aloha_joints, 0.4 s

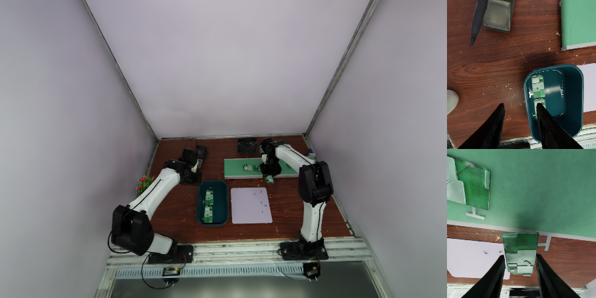R joints 15 117 93 -66 1 6, 366 -206 72, -5 -1 -100, 16 -99 1, 44. L joints -19 84 69 -57 -2 -11, 304 205 151, 28 -7 -96, -15 -99 3, 47. Camera -106 35 898, 64 1 -77, -2 -100 -3
[-0.329, 1.464, 1.205, -0.993, -0.043, -0.196, 0.55, 0.264, 2.035, 1.624, -1.153, 0.019, 0.109, 0.51]

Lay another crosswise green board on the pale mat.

[-0.156, 1.489, 1.146, -0.703, 0.073, 0.078, 0.55, 0.424, 1.900, 1.503, -1.110, 0.025, 0.333, 0.48]
